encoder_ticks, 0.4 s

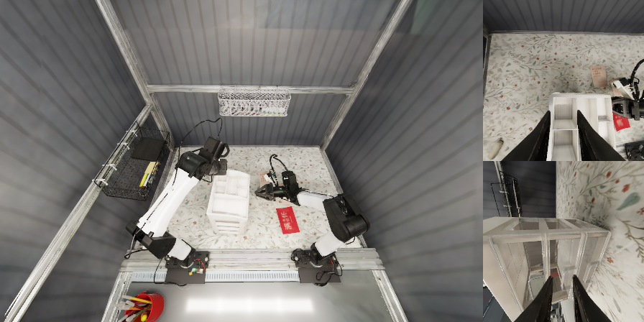R joints 20 95 42 16 -59 51, 289 -40 122, 7 95 -31, 6 -31 -95, 25. L joints -32 87 106 -75 -13 -25, 321 150 317, 57 -10 -81, -7 -100 7, 39. Camera -106 47 894, 63 0 -78, 0 -100 0
2272,3131,2523,2226,1372,2626,25,1683,3038,3253,1200,1905,1759,39

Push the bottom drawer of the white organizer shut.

2246,3119,2498,2163,1339,2609,26,1682,3050,3268,1111,1879,1748,40
